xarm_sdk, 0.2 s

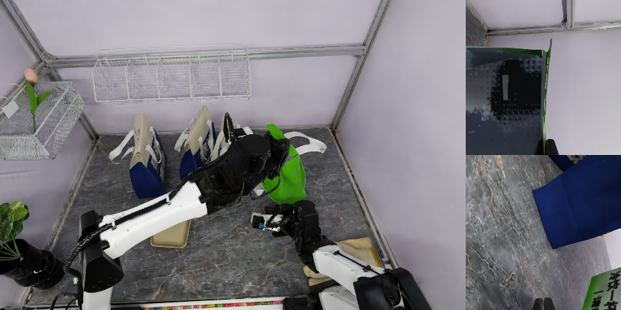R 290 -191 76, 74 47 -48, 62 -22 75, 0. L 327 -213 366, 73 -66 -18, 8 -17 98, 2. Camera -88 -67 824, 64 -1 -77, -4 -100 -2
right.set_servo_cartesian([290.5, -191.1, 76.1, 122.2, -27.0, 106.2])
right.set_gripper_position(0)
left.set_servo_cartesian([327.1, -212.8, 366.4, 100.3, -4.1, 46.8])
left.set_gripper_position(14)

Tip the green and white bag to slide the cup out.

right.set_servo_cartesian([299.0, -189.7, 87.7, 119.3, -26.6, 106.6])
left.set_servo_cartesian([326.9, -214.0, 364.6, 100.3, -4.4, 46.5])
left.set_gripper_position(0)
